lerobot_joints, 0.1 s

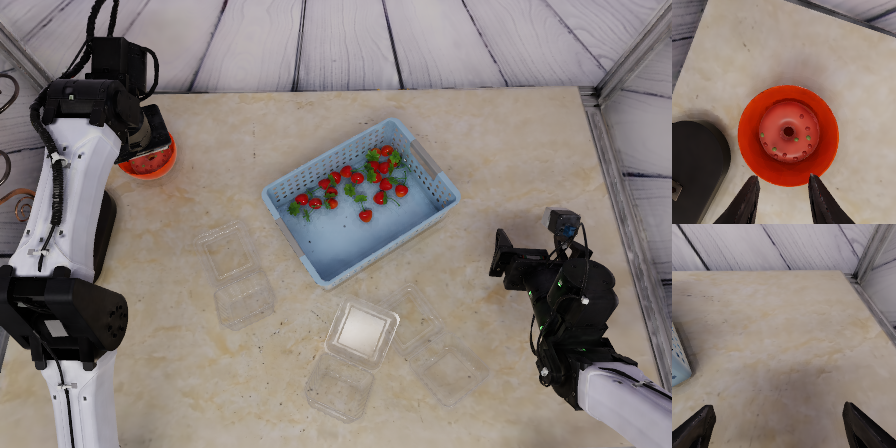R joints 1 89 25 36 5 0, 392 -320 94, 89 -10 -44, -9 -100 4, 87. L joints -2 147 149 -71 -18 -22, 567 337 121, 36 29 -89, 42 -90 -13, 35. Camera 156 7 761, 37 -1 -93, -2 -100 0
{"right_j1.pos": 0.9, "right_j2.pos": 88.6, "right_j3.pos": 25.3, "right_j4.pos": 35.7, "right_j5.pos": 4.6, "right_j6.pos": 0.4, "right_grip.pos": 100, "left_j1.pos": -2.3, "left_j2.pos": 147.2, "left_j3.pos": 148.9, "left_j4.pos": -71.3, "left_j5.pos": -18.0, "left_j6.pos": -21.9, "left_grip.pos": 40}

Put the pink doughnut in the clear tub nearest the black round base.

{"right_j1.pos": 0.9, "right_j2.pos": 88.6, "right_j3.pos": 25.3, "right_j4.pos": 35.7, "right_j5.pos": 4.6, "right_j6.pos": 0.4, "right_grip.pos": 100, "left_j1.pos": -2.1, "left_j2.pos": 148.7, "left_j3.pos": 150.9, "left_j4.pos": -73.2, "left_j5.pos": -18.3, "left_j6.pos": -22.6, "left_grip.pos": 39}
